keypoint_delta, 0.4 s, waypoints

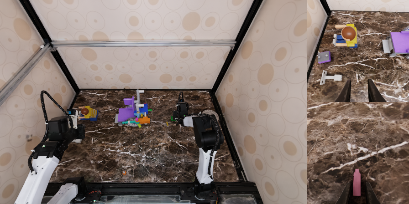R 196 873 607, 6 72 69, 100 -1 -7, 24. L -384 679 384, -5 66 75, 100 0 6, 27. Camera 888, 1 77 64, 100 -1 0

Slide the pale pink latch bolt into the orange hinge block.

R500500500505500500493500501 L500500500504500500495500500
